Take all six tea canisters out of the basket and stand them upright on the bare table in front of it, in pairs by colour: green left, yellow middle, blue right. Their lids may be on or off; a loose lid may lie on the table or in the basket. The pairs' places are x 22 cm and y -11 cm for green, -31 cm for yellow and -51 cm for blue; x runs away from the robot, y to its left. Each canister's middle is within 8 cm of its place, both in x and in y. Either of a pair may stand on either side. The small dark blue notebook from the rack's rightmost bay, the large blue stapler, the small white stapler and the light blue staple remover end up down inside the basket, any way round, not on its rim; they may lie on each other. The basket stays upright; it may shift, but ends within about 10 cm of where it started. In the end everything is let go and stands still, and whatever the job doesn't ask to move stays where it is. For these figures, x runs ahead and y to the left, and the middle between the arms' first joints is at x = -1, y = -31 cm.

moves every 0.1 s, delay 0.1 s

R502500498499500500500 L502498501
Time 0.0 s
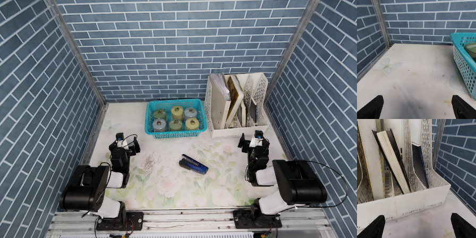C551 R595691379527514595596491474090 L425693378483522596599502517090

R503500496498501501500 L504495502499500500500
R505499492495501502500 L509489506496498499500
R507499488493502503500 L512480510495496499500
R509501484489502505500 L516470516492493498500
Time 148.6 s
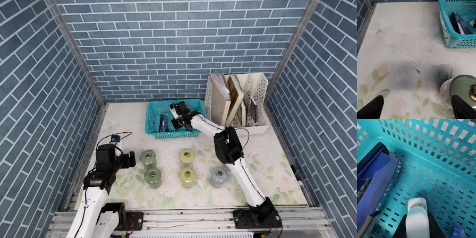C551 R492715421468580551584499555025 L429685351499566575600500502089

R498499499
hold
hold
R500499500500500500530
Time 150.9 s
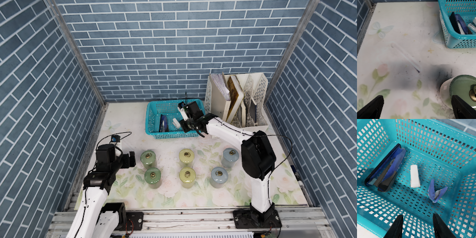C551 R507687398470573561585492551040 L429685351499566575600500502089

R537451482518509504500
R536463486516509503500
R529475491512507502500
R531475490512507501500
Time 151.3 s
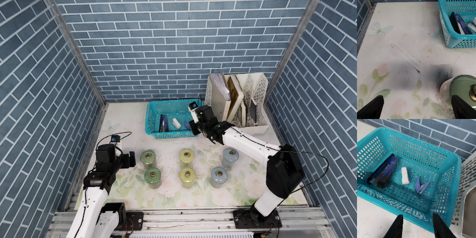C551 R517675390472563573589488545040 L429685351499566575600500502089

R535472489513507501500
R542472485514508500500
R533473489512507501500
R533474491513507501500
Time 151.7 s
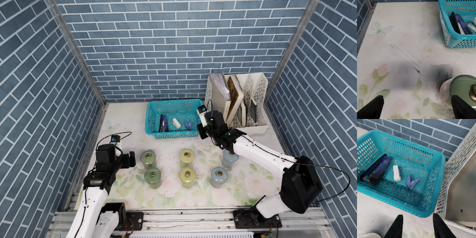C551 R527671385476556579591484539040 L429685351499566575600500502089

R536478491512507500500
R544482486512508499500
R535480490511506499500
R535480491512506499500
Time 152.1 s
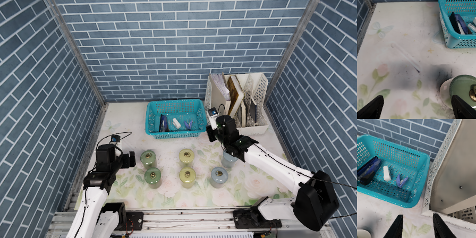C551 R538668381480550585592481533040 L429685351499566575600500502089

R537483492512506499500
R545487489512507498500
R535485492510505499500
R533484493511504499500
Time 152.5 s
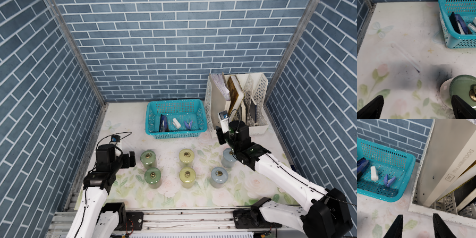C551 R551666378487543589594476525040 L429685351499566575600500502089

R534487494511504499500
R541492491510504498500
R531490493509503499500
R529489496510501499500
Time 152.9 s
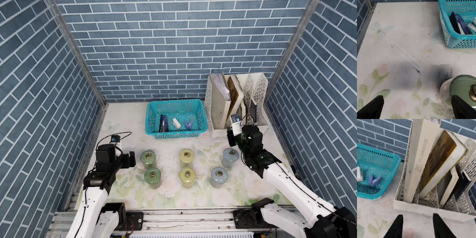C551 R564665376494536593595473517040 L429685351499566575600500502089

R532491498510501498500
R539495497509502498500
R528493498508501498500
R524492501508498499500
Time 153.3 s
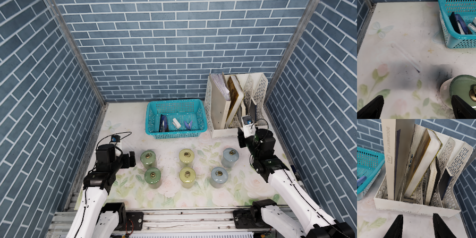C551 R577666375500531595595470510040 L429685351499566575600500502089

R526495504508497499500
R536498506507498499500
R525498505506497499500
R519499510505495499500
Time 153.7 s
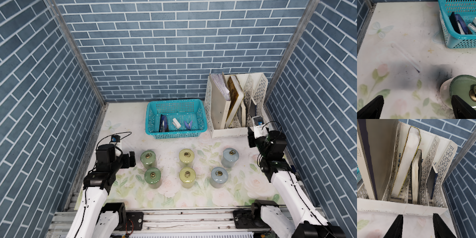C551 R589667376504528596595469505040 L429685351499566575600500502089

R519501514505494499500
R526505519504495500500
R521500514504496500500
R515494520506495499500
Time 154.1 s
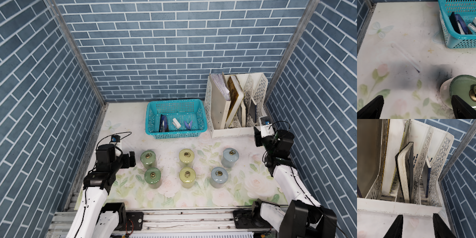C551 R599673380503530595595470507040 L429685351499566575600500502089

R514490527508495498500
R520492535508496498500
R517490527508498498500
R512488530508498497500
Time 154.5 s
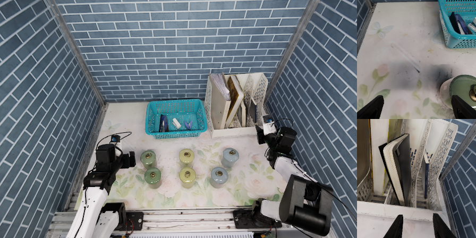C551 R604678387500531595595472510040 L429685351499566575600500502089

R507487535509498497500
R508491540508498497500
R506493532506499498500
R502490527506499498500
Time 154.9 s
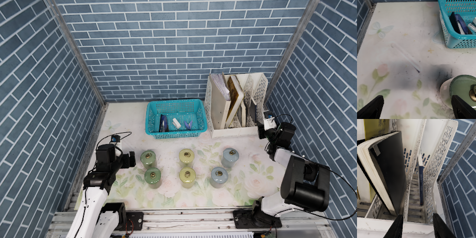C551 R609681397499529596595471510040 L429685351499566575600500502089

R500487524506499498500
R500488523506499498500
R501492520505500498500
R501493516504501499500
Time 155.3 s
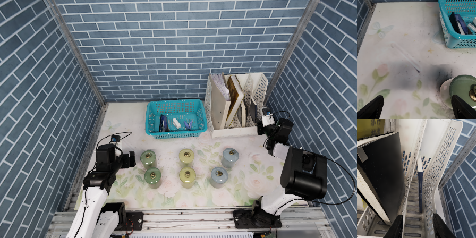C551 R609681403498527596595470510040 L429685351499566575600500502089

R500491515504501499500
R500490514504501499500
R501490514504501499500
R501492514503501499500
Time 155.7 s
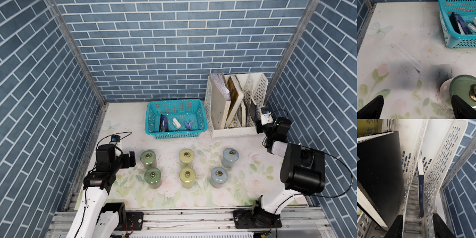C551 R609683406497526596595469511040 L429685351499566575600500502089

R500492512503501499500
R500491509503501499500
R500490507503501499500
R500490506503501499500
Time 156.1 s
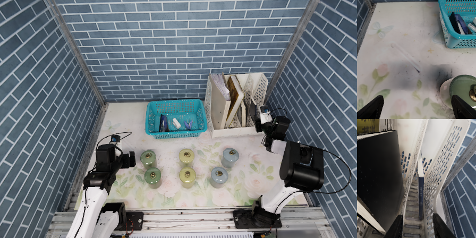C551 R609683408498526596594469511040 L429685351499566575600500502089

R500490506503501499500
R500491505
R500492505
R500495503
R500498501
